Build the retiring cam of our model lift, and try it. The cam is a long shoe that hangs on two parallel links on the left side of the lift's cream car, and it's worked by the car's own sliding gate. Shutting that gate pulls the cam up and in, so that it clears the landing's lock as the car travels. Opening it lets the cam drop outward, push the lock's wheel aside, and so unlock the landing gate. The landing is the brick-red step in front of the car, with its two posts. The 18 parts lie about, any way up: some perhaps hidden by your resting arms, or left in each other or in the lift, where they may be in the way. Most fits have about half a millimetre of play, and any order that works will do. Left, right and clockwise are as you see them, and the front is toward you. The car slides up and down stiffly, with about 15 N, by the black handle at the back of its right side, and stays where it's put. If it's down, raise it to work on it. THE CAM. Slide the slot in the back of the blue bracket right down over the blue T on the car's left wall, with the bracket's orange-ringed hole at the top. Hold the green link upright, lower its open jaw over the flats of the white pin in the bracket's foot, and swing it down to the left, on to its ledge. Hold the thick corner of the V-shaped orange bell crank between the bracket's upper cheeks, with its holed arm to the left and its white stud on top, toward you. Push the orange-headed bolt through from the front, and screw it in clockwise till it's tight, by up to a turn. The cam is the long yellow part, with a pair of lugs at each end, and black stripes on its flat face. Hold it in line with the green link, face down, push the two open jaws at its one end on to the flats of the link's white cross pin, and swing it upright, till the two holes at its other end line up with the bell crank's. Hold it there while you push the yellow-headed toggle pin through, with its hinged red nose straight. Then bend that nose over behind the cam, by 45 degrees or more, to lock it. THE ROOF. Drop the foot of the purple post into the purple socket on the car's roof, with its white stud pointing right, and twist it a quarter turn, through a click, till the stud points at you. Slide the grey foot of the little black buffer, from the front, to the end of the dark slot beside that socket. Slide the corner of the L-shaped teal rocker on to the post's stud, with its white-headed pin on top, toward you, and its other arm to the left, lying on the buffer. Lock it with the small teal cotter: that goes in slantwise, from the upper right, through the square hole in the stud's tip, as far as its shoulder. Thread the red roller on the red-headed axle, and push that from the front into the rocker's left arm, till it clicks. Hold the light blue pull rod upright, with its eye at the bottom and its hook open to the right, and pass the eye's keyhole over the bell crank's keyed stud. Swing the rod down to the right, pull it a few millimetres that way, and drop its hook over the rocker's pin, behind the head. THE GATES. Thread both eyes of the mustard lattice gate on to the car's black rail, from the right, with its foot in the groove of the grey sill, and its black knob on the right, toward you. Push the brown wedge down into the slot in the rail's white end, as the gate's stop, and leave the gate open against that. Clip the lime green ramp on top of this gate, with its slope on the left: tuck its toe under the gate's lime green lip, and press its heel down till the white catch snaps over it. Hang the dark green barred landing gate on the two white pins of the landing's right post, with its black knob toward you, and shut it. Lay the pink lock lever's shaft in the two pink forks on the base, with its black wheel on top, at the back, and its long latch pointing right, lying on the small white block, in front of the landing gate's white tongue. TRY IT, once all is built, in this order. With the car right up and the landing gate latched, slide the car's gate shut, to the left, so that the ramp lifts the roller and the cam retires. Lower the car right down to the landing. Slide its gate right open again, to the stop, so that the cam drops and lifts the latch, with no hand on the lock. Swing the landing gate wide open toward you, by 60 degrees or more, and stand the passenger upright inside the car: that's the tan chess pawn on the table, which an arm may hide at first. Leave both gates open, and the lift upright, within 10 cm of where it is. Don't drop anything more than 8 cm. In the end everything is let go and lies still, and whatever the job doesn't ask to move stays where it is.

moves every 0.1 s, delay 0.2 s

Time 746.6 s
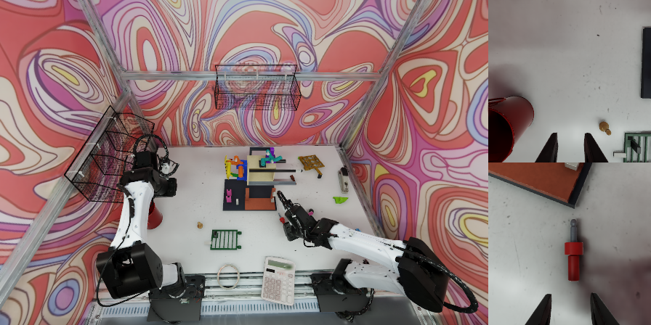C551 R549712335481587546593500537034 L427675357505591540600495501022

hold
R499499502
hold
hold
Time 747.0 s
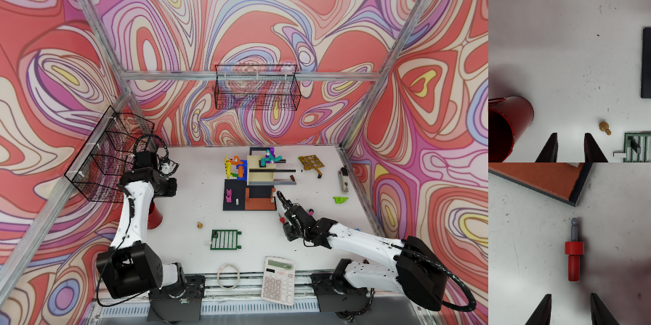C551 R549713335481587546592500538034 L427675357505591540600495501022

hold
hold
R498506504
R497512507
R497513507
